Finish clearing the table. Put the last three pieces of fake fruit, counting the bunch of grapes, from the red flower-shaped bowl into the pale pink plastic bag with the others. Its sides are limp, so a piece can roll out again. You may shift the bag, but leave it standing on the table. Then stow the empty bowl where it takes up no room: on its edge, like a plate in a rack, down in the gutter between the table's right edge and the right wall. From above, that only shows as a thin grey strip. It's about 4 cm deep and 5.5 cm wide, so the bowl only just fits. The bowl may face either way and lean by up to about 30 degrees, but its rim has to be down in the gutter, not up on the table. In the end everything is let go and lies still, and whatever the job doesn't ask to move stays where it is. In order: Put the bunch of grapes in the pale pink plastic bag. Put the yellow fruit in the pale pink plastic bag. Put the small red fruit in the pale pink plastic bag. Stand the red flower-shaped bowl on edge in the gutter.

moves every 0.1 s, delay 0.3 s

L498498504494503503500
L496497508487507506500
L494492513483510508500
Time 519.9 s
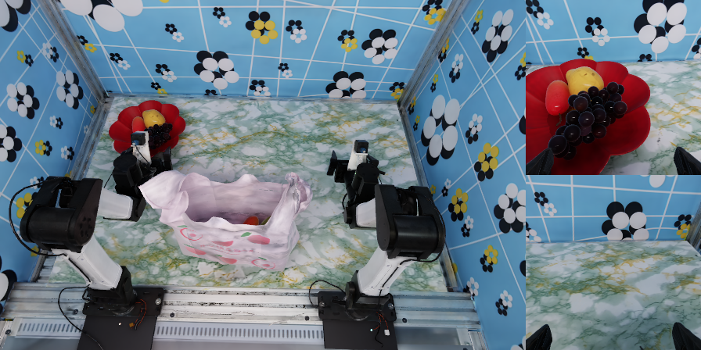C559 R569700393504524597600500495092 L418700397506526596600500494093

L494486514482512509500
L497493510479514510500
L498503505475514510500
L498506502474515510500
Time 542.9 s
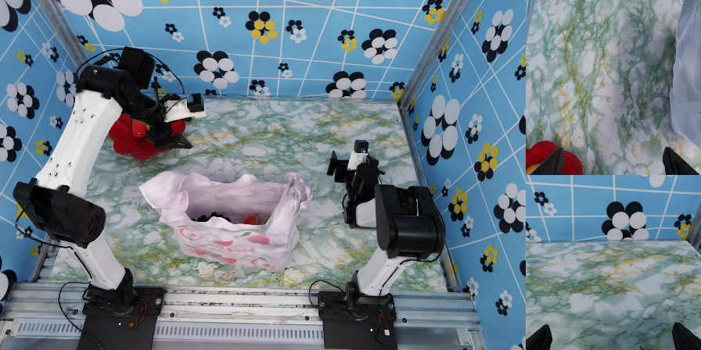C559 R569700393504524597600500495092 L454658378552583519510516402076

L477510534510503508500
L472512538511503509500
L477509533510502508500
L477511532509502508500
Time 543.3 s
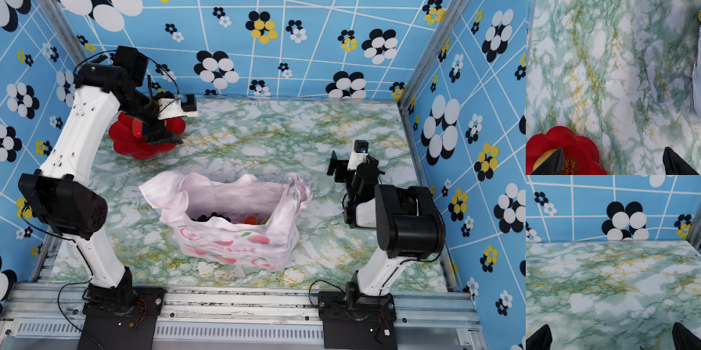C559 R569700393504524597600500495092 L446663386546586522507521403076

L476512533509503509500
L472516538510503510500
L476513533508502508500
L476514533508502508500
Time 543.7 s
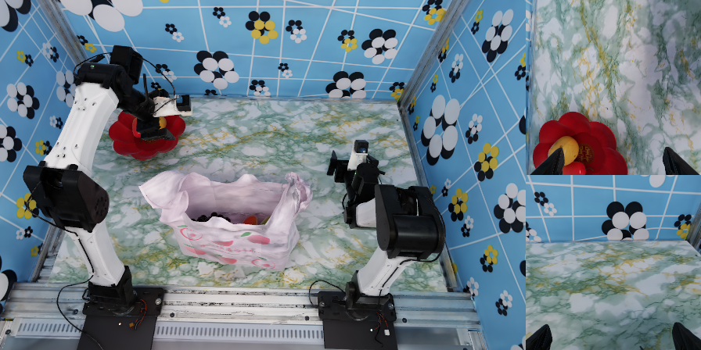C559 R569700393504524597600500495092 L439668393539588526504526404076

L476514534509502509500
L472516538509502510500
L476513533508502508500
L475514534508502508500
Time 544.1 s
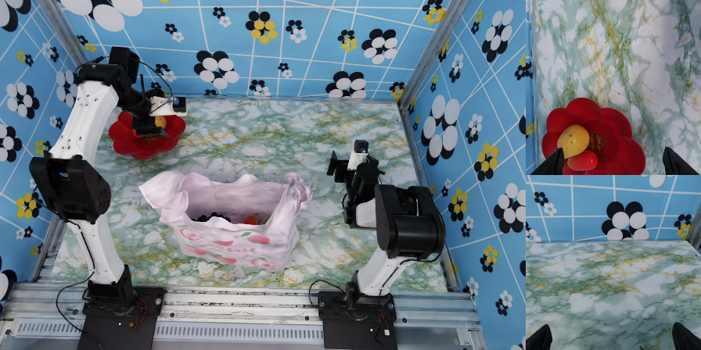C559 R569700393504524597600500495092 L432675401532590529501530405076

L475515534508503509500
L472518538508503510500
L476515533507502509500
L475517532507502509500
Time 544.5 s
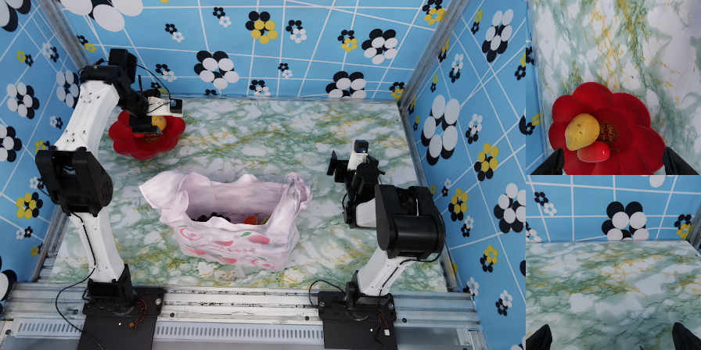C559 R569700393504524597600500495092 L425681408525592531498533406076

L474517533507502509500
L472517536508502510500
L475515533507502509500
L477514528506502508500
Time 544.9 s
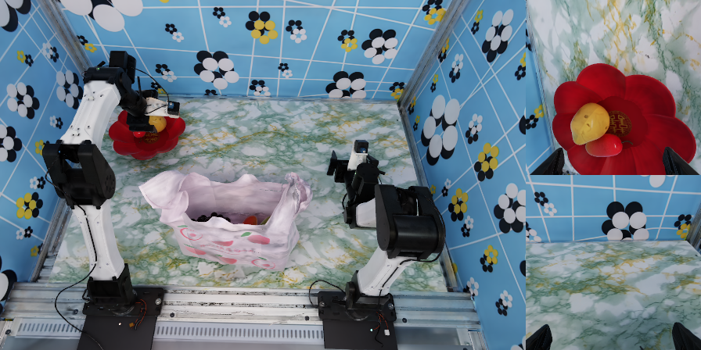C559 R569700393504524597600500495092 L419688416518593533494535407076

L481510526506502507500
L482508525506502506500
L483508523505502506500
L485507520505501505500
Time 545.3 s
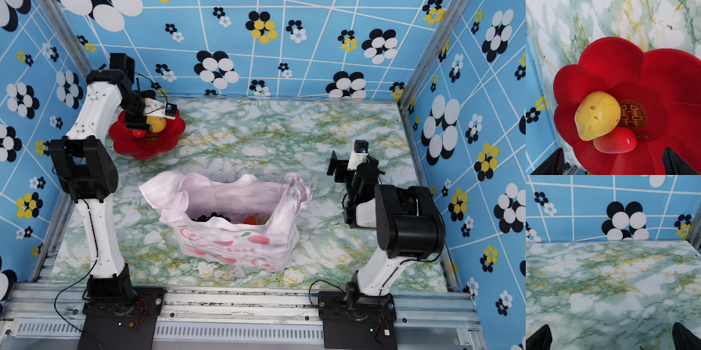C559 R569700393504524597600500495092 L413695422511593536490537408076

L487506517504501504500
L488505516504501503500
L489504516504501503500
L489505515504501503500
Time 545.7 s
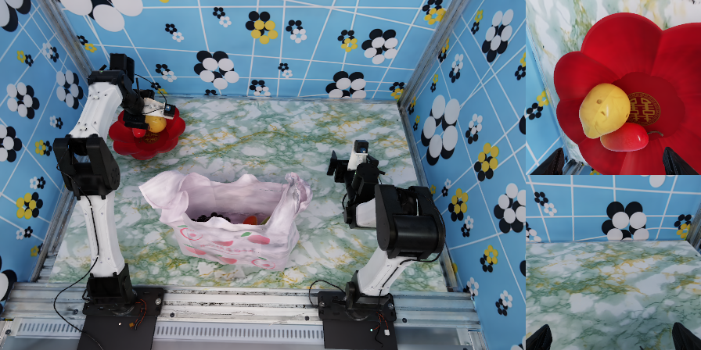C559 R569700393504524597600500495092 L410697426508593537487538408076

L489505515504501503500
L490503514504501503500
L492502513504500502500
L493500511503500502500
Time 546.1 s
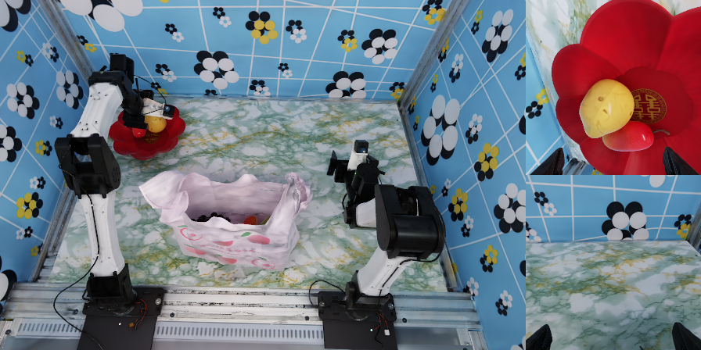C559 R569700393504524597600500495092 L408699428506592538486538409076

L494499510503500501500
L494500510503500501500
L495501508
L495502506
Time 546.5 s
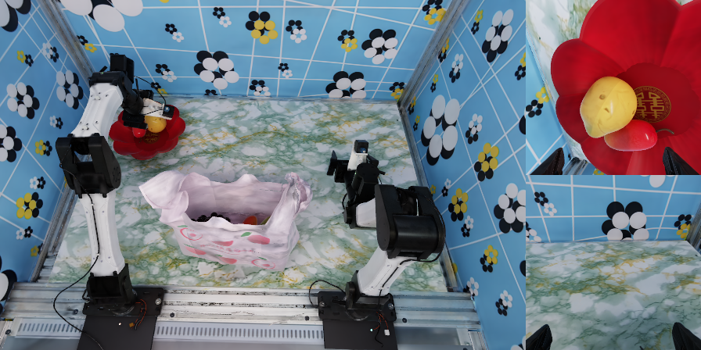C559 R569700393504524597600500495092 L408699429505592539485539409076

L497500505
L498499503
L500499502
hold
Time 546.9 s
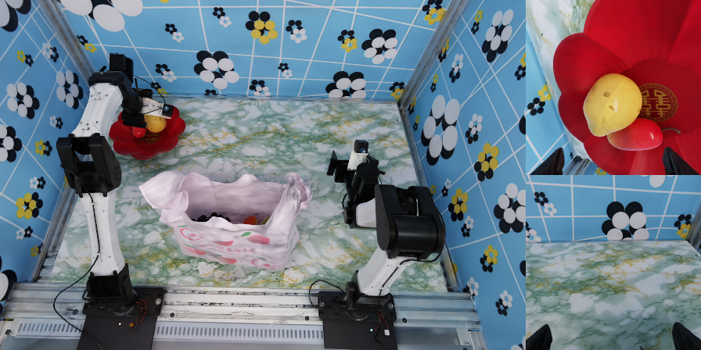C559 R569700393504524597600500495092 L406700430505592540485540410076

hold
hold
hold
L501514506500500500511
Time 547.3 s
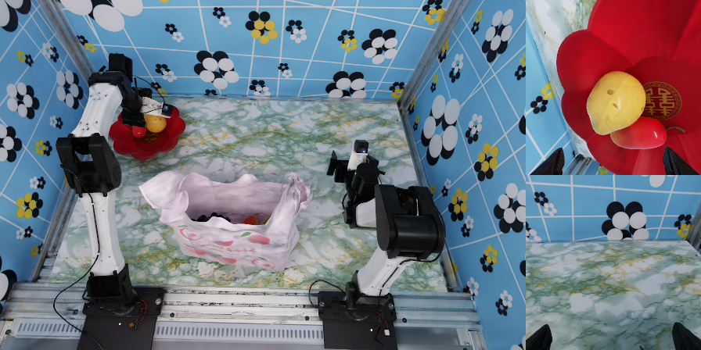C559 R569700393504524597600500495092 L406699431505591541485541410076

L501525511500500500511
L502533514499500500506
L502527510
L502519510
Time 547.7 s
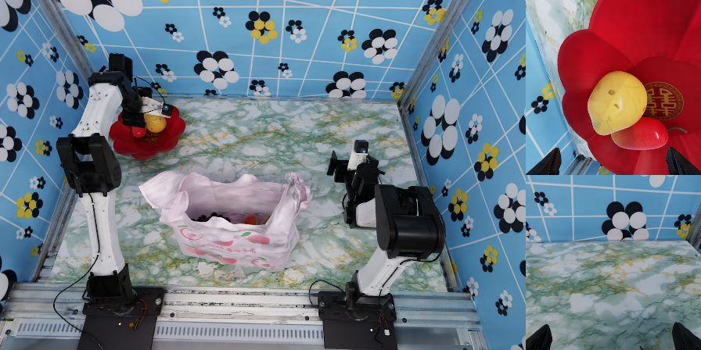C559 R569700393504524597600500495092 L406702432505591541485542410086

L503510510
L503508511503501500500
L504510509
L504511507
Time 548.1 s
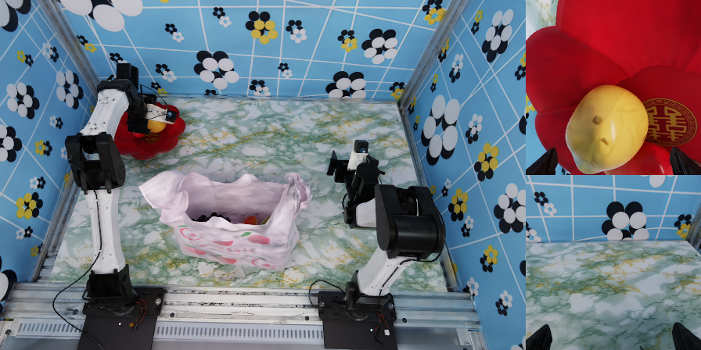C559 R569700393504524597600500495092 L406711435504592539485539409086

L504510506
L505508506
L505506505
L505506505
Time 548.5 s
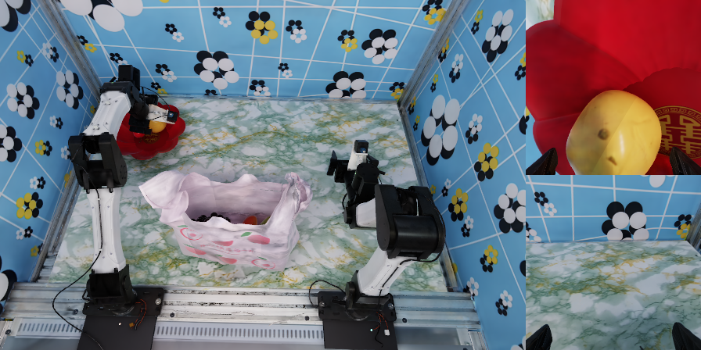C559 R569700393504524597600500495092 L406715437504592540485540410086

L505505504
L505503503
L505501502
L505500501
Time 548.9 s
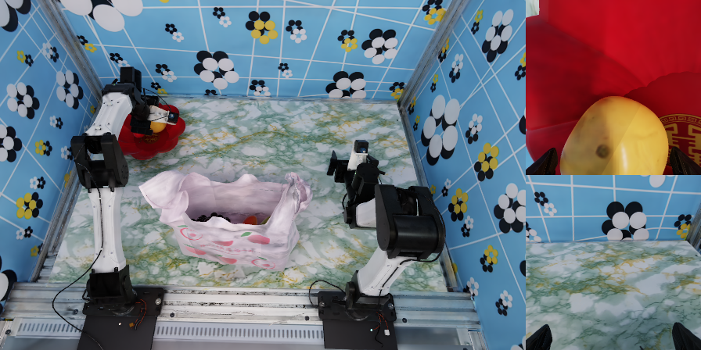C559 R569700393504524597600500495092 L406717438504591540485540410086

L504500501
L503500500
L502501500
L502501500
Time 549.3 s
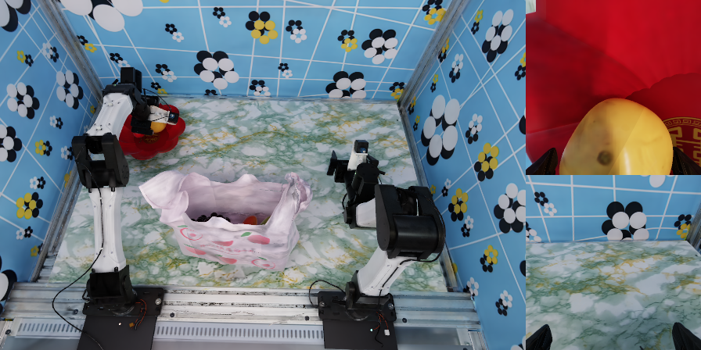C559 R569700393504524597600500495092 L406717439504591541485541410086

L502501500
L502500500
L502500500
hold
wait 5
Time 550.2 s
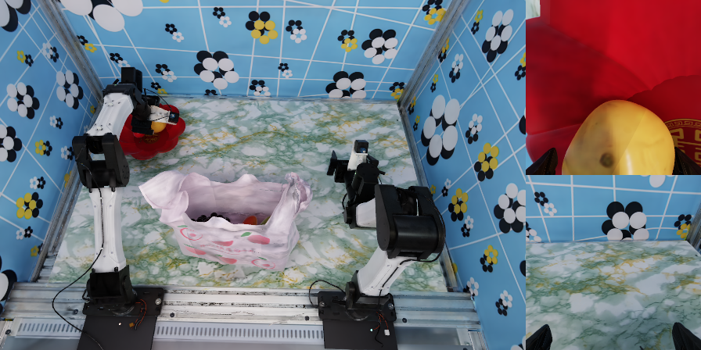C559 R569700393504524597600500495092 L406717439504591541485541410086

L500500499500499500495
L500500499500499500495
L500501499500499500490
L500501499500499500490
L500501499500499500490
L500501499500499500490
